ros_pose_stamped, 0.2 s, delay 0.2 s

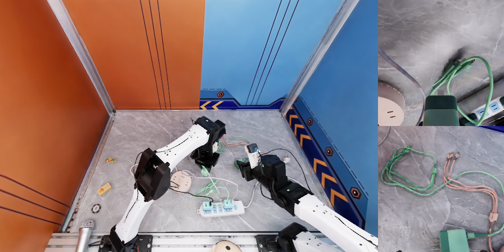R 299 -190 138, 81 24 -53, 33 -94 9, 60. L 272 -17 112, -21 -9 -97, -46 -87 18, 25. Camera -56 58 793, 65 0 -76, 0 -100 0
right_pose: {position: {x: 0.2995, y: -0.1898, z: 0.1376}, orientation: {x: -0.859, y: -0.169, z: -0.482, w: 0.044}}
right_gripper: {position: 0.0596}
left_pose: {position: {x: 0.2725, y: -0.0165, z: 0.1116}, orientation: {x: 0.963, y: -0.244, z: -0.092, w: 0.069}}
left_gripper: {position: 0.0253}

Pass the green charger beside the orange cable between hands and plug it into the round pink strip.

right_pose: {position: {x: 0.3208, y: -0.2172, z: 0.1385}, orientation: {x: -0.905, y: 0.119, z: -0.408, w: -0.040}}
right_gripper: {position: 0.0602}
left_pose: {position: {x: 0.2463, y: 0.0580, z: 0.0985}, orientation: {x: 0.968, y: -0.216, z: -0.126, w: -0.034}}
left_gripper: {position: 0.0000}
